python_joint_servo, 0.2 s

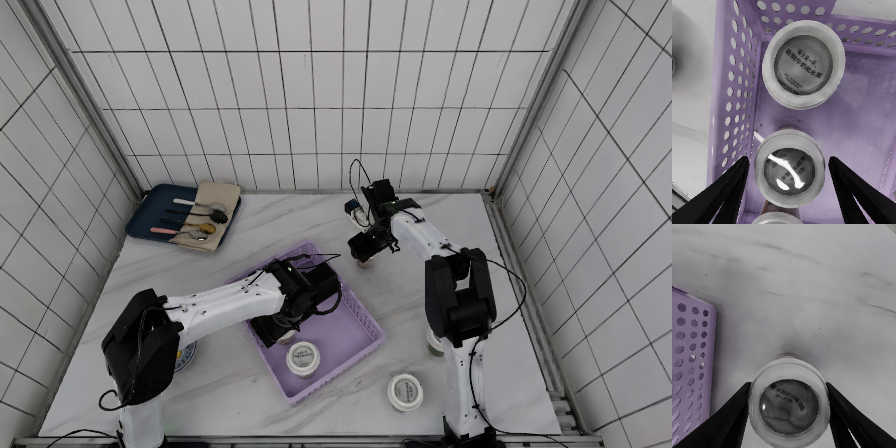R joints 16 125 102 -45 -9 -21, 481 -139 70, 30 25 -92, 63 -78 -1, 72. L joints -51 111 85 -67 -21 -93, 264 67 79, 24 25 -94, 66 -75 -3, 85. Camera -116 -62 889, 64 0 -77, 0 -100 0
right.servo_j([0.271, 2.181, 1.784, -0.792, -0.158, -0.367])
right.gripper.move(0.072)
left.servo_j([-0.896, 1.933, 1.482, -1.170, -0.361, -1.628])
left.gripper.move(0.085)

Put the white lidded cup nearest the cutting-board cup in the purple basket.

right.servo_j([0.281, 2.159, 1.964, -0.992, -0.158, -0.354])
right.gripper.move(0.068)
left.servo_j([-0.825, 1.721, 1.507, -1.316, -0.373, -1.399])
left.gripper.move(0.086)
